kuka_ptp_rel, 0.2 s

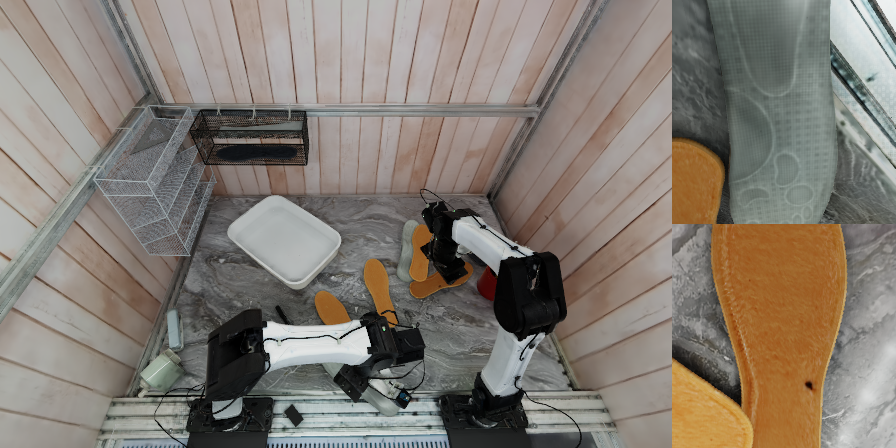R joints 11 108 83 -63 12 77, 355 -268 92, 6 -18 -98, -92 -40 2, 89. L joints -78 105 80 -68 -5 52, 77 -7 93, 6 8 -99, -76 65 0, 92. Camera -122 49 892, 64 0 -77, -1 -100 0

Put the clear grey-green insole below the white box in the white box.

R: GRIP(88.0)
L: PTP_REL {A1 -0.72, A2 1.37, A3 -1.00, A4 2.25, A5 0.10, A6 -0.73}
L: GRIP(92.1)
